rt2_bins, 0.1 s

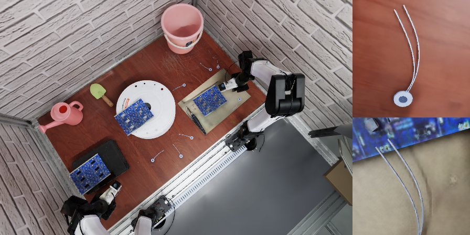R 230 -448 19, 2 8 -100, 93 -36 -1, 16. L 175 420 49, -3 1 -100, -94 -33 2, 36. Camera 145 41 918, 17 -14 -98, -63 -78 0

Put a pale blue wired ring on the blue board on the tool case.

0 128 128 128 128 128 128 225 128 128 128 128 128 129 153
